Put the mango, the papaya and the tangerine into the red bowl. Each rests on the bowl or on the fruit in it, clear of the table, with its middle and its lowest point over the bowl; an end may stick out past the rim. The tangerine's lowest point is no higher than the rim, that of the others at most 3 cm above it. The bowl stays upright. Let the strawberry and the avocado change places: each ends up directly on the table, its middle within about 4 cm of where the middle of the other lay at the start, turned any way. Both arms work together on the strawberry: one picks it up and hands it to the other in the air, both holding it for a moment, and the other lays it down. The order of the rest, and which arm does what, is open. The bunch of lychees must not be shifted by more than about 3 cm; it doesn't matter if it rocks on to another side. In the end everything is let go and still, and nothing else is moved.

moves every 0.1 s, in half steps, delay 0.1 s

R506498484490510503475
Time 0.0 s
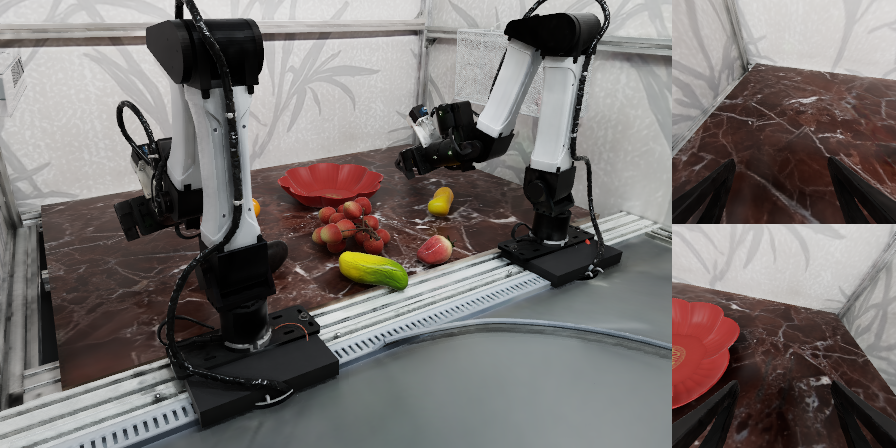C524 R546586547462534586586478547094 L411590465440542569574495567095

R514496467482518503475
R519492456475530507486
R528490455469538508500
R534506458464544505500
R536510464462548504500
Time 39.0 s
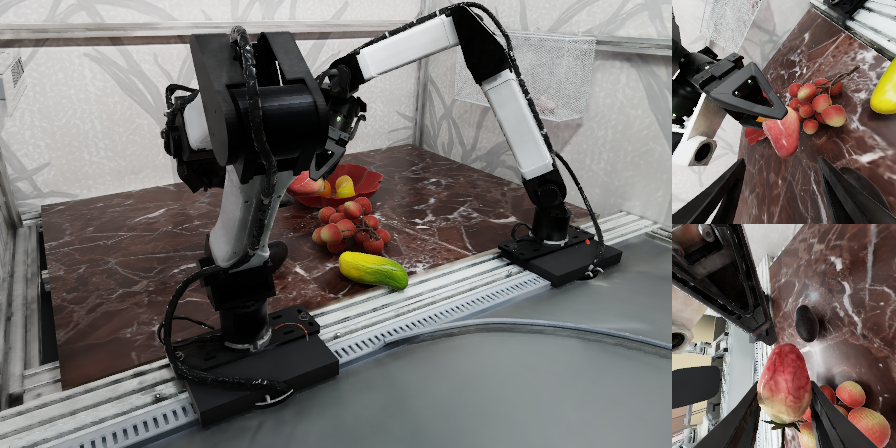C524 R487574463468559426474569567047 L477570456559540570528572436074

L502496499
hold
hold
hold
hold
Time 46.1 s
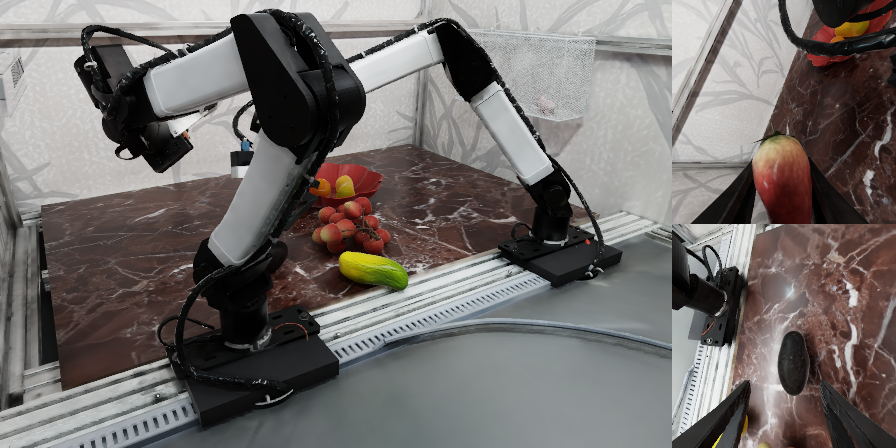C524 R471589448468578446445531578071 L430553458498538593562573471047

R492528500509500502500 L495482512497498495500
R488524503509502502500 L496484509497498495500
R491524504509502502500 L498490507497498495500
R491522506508502500500 L499494504498498494500
R494522508508502500500 L499496504498498494500
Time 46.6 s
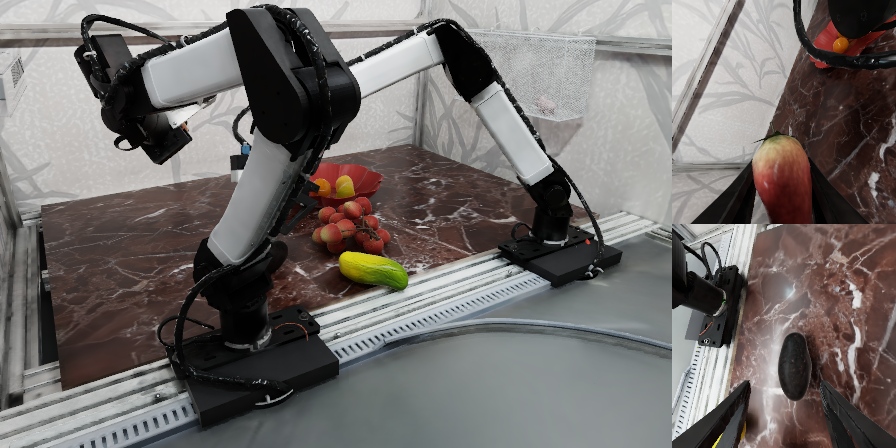C524 R471590447468578446444530577071 L429550460498538592562573471047

R492520508508502500500 L499496504498498494500
R492520508508502500500 L499496504
R493518506508502498500 L499496504
R495514503 L499496502
R496506501 L498496501
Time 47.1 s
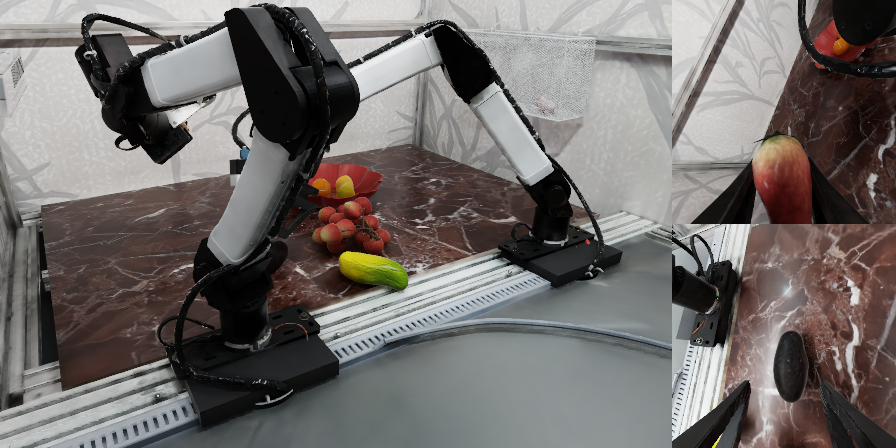C524 R471593448468580449445528578071 L429550460498539592563572471047

R496496501
R494490502
R496490501
R496490501
R498494501
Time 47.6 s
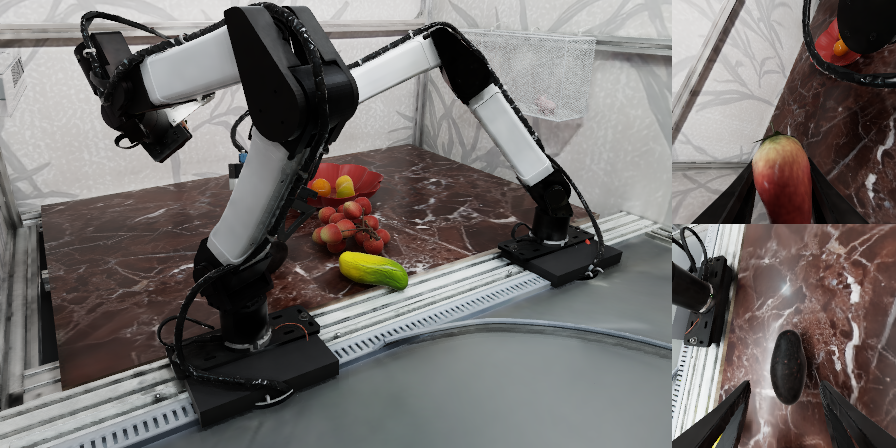C524 R471594448468581450445527579071 L429550460498539592564571471047

R500496500
hold
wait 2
R498516492498502501500
R492530486498504499500
R492532484
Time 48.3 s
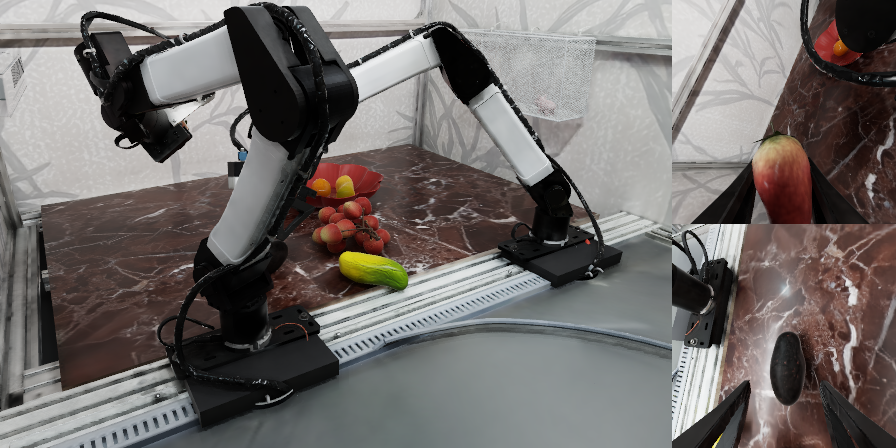C524 R470593448467580450445526579071 L429550460498539592564571471047

R491542482
R493544483499504498500
R493542487
R496536491
R494534491
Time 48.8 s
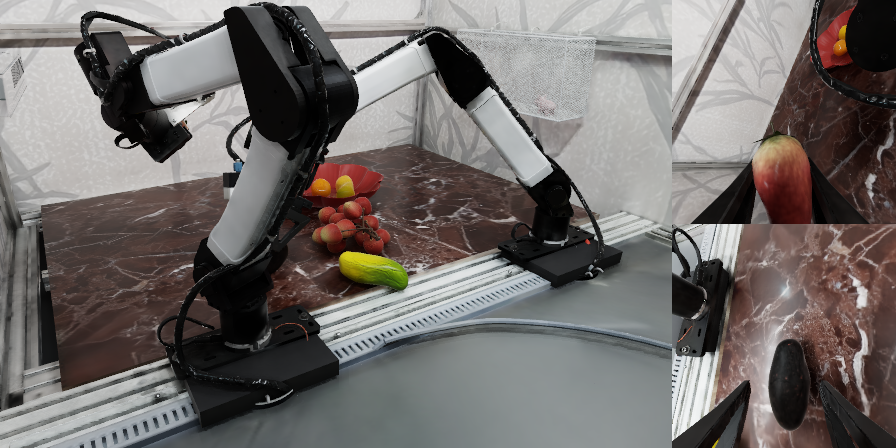C524 R468597445466580450446527580071 L429550460498539592564571471047

R496534493
R496534493
R498532492
R498530494
R498526494502502499495
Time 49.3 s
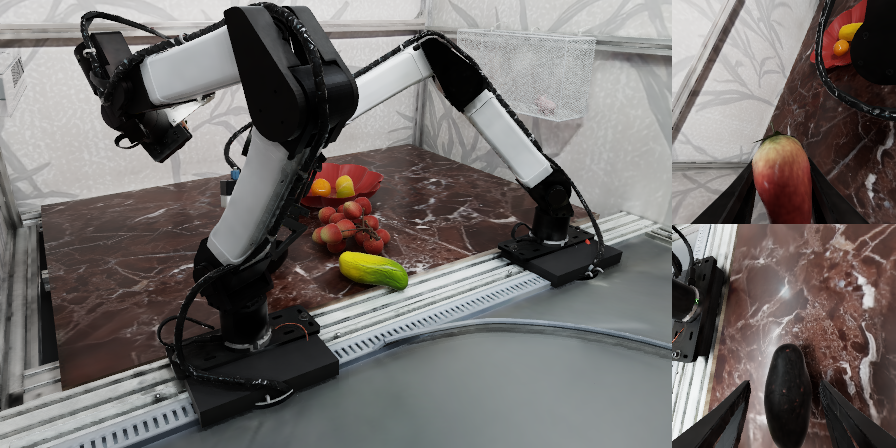C524 R467600444466580450446527580071 L429550460498539592564571471047

R499524496502502499495
R501522498501502498492
R504522499501502498492
R504522499501502498492
R504520499501502498492
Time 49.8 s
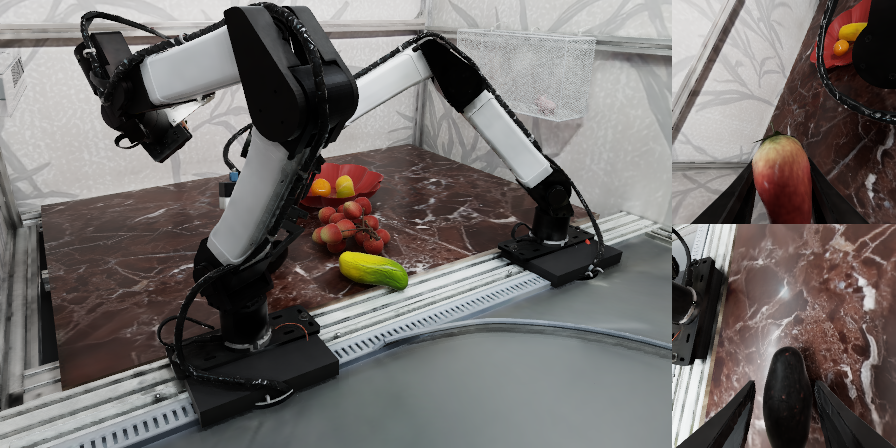C524 R466601443465580450447527580060 L429550460498539592564571471047

R504518499501500498492
R502512499501500498492
R502506499500500500492
R502502499500500500492
R502502499500500500492
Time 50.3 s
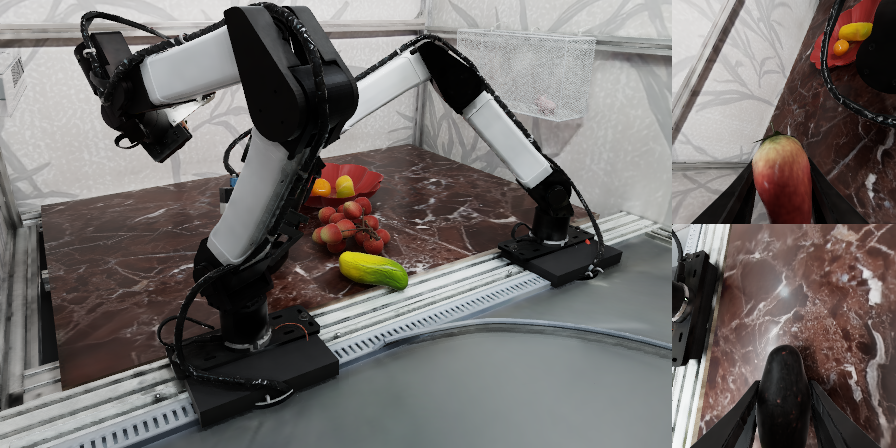C524 R466603443466580451447527581049 L429550460498539592564571471047

R502502499500500500492
R502502499500500500495
R504482501500500500506
R509462502
R517430502
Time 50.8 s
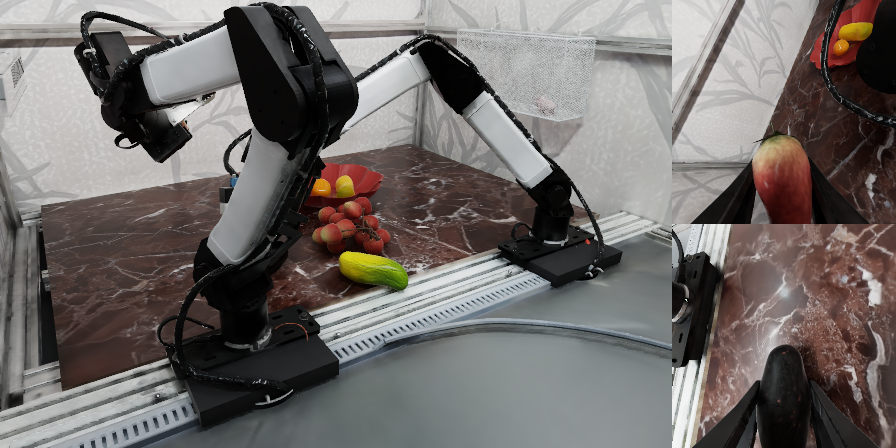C524 R466603443465580451447527580047 L429550460498539592564571471047

R527400501
R545364498
R555336496500502506500
R542364495500502506500
R554386494
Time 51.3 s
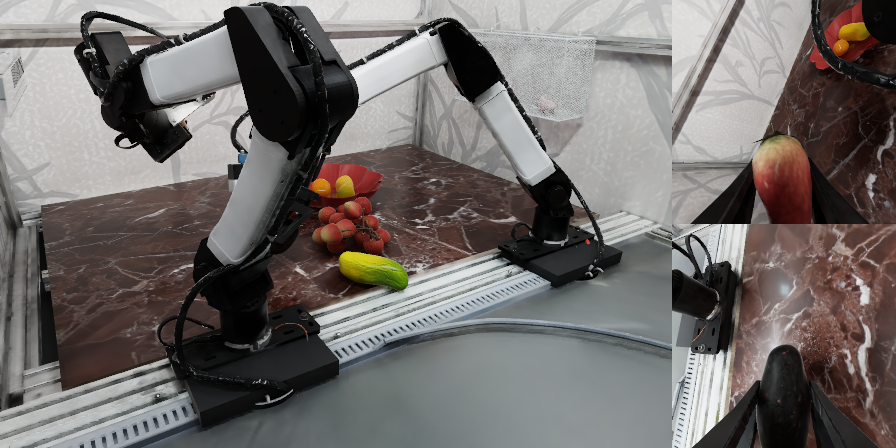C524 R472589443466581451448527581047 L429550460498539592564571471047

R565410495
R584420496
R584410498499504502500
R584412498500504506500
R585424500500504506500
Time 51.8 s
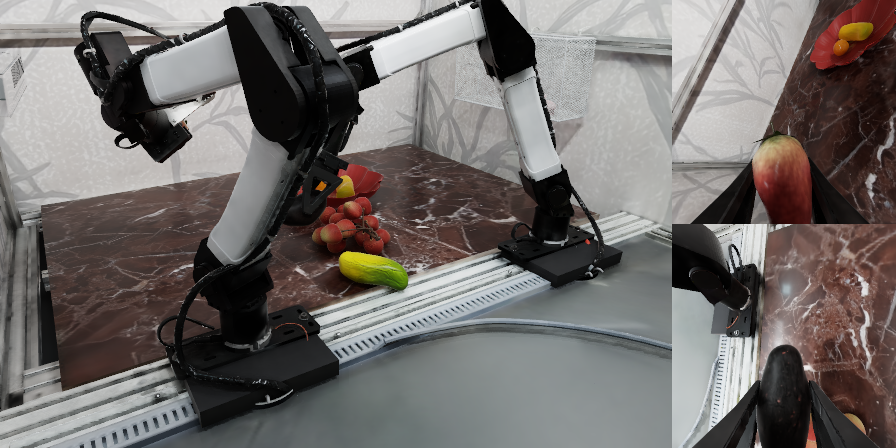C524 R485577442467581452449527582047 L429550460498539592564571471047

R586442504
R586454506
R587464510499502502500
R588468514497504505500
R587478516497504505500
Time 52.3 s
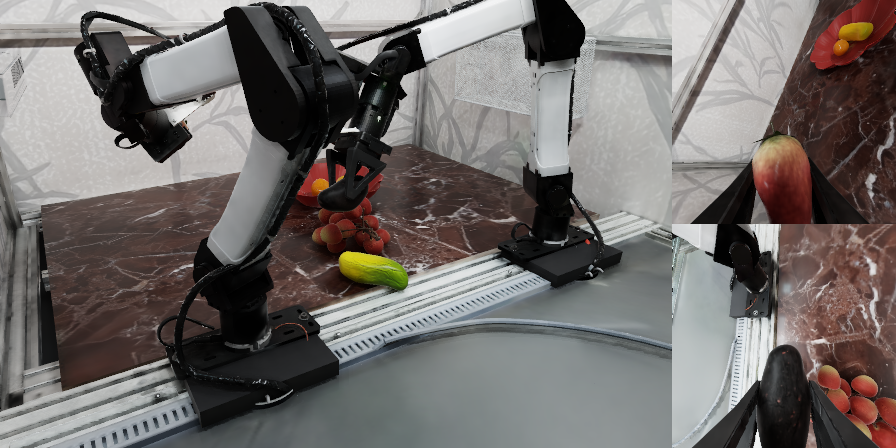C524 R503572442467581453450527582047 L429550460498539592564571471047

R584484519498504507500
R576490521498504509500
R572496522498502509500
R568504521499500511500
R564508522497500511500
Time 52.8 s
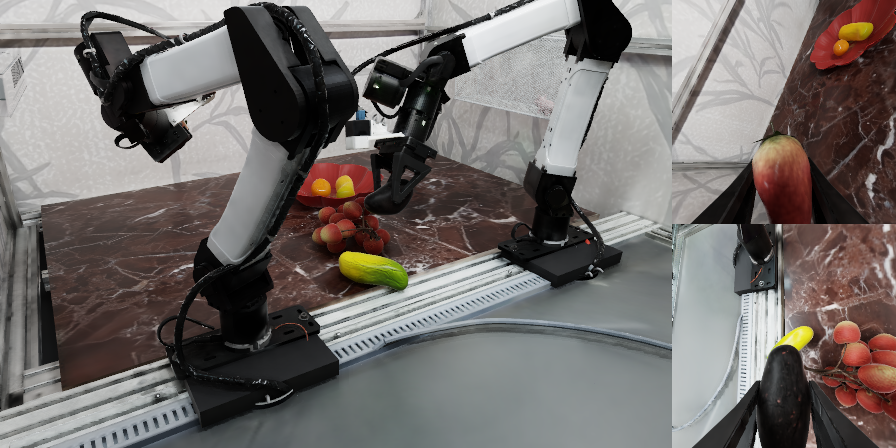C524 R522575446467582454454528584047 L429550460498539592564571471047

R561516521497498511500
R559520520497498513500
R552526517497496513500
R550532516497496513500
R537536513495496514500
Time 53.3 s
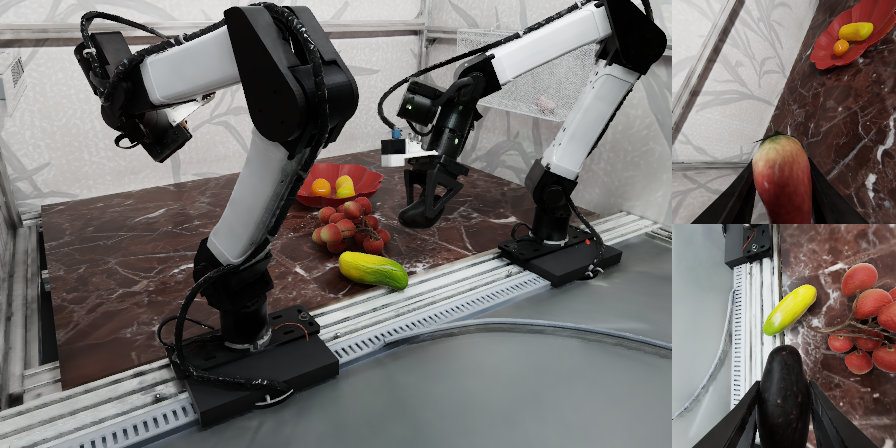C524 R537585451466583456456528585047 L429550460498539592564571471047

R527538509495494514500
R509518504495494514500
R496514501496494516500
R489512499496494516500
R491512498497496513500
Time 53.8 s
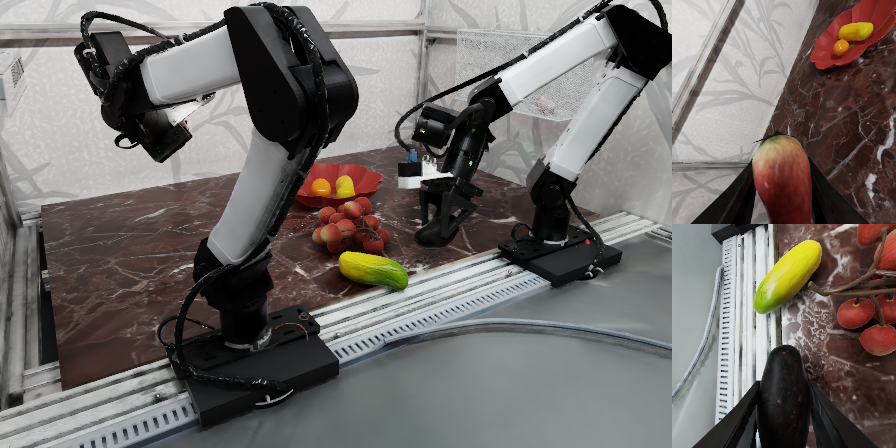C524 R544596453465582455455527585047 L429550460498539592564571471047

R491512498497496511500
R489508497497496511500
R489510497496496509500
R489504497496498507500
R489500497496498509500
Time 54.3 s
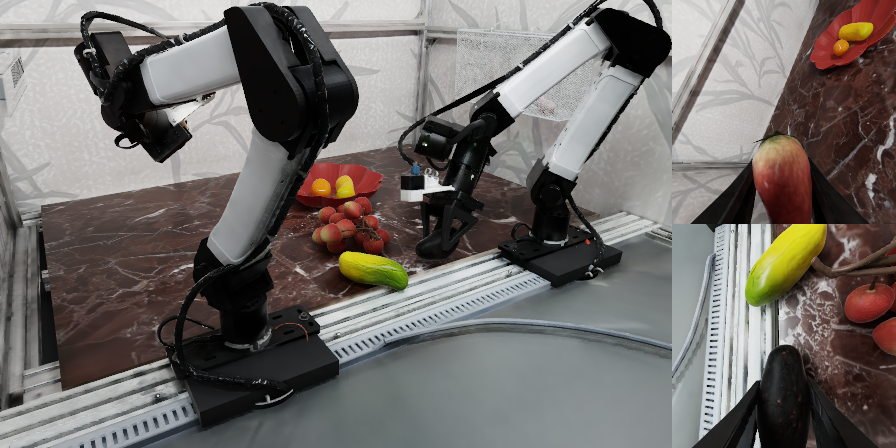C524 R545601453465582455455527585047 L429550460498539592564571471047

R489500497496498509500
R491502498496498507500
R491504498495498505500
R491500498495498505500
R496500499
